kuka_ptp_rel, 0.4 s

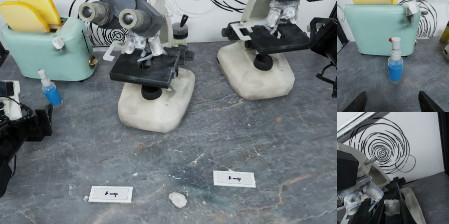R joints -12 94 45 47 -13 26, 481 -360 227, 100 3 -3, 2 -90 -43, 23. L joints 8 105 18 74 12 3, 393 327 76, 97 -7 -23, -7 -100 1, 72. Camera -59 3 553, 66 -1 -75, -4 -100 -2

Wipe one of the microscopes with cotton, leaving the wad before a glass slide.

R: PTP_REL {A1 -4.97, A2 -4.66, A3 -4.52, A4 -0.34, A5 -10.44, A6 -0.65}
R: GRIP(15.3)
L: GRIP(71.6)
